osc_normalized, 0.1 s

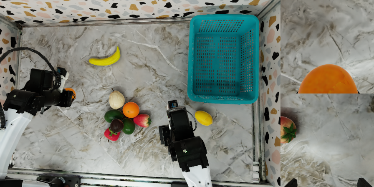R 280 -208 129, 9 14 -99, 17 -98 -12, 73. L 403 235 99, 11 -4 -99, -15 -99 2, 51. Camera 361 -167 854, 7 12 -99, 1 -99 -12

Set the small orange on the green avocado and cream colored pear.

[-0.002, -0.092, -0.005, 0.032, -0.031, 0.071, -0.56, -0.033, -0.079, 0.011, -0.002, -0.004, -0.040, 0.13]
